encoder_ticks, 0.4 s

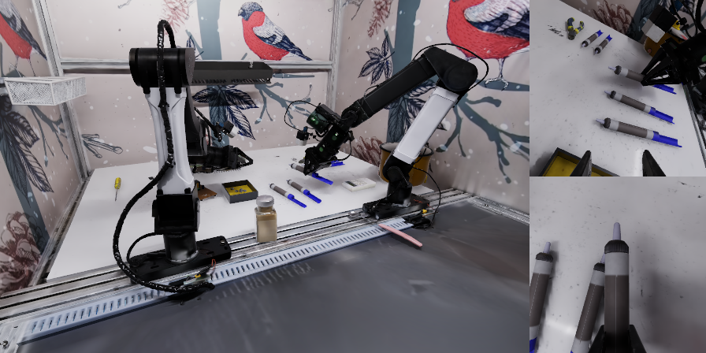R joints 38 69 29 -18 10 19, 238 -149 64, 52 23 -82, 31 -95 -7, 18. L joints -18 93 33 24 59 10, 276 63 111, 12 -94 -32, -90 -24 37, 40. Camera -511 336 390, 85 -37 -37, -40 -92 0
2484,2828,2380,1848,2157,2261,18,1845,3111,2424,2321,2719,2161,40

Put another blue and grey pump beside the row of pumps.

2399,2882,2397,1950,1929,1974,0,1845,3111,2424,2321,2719,2161,40
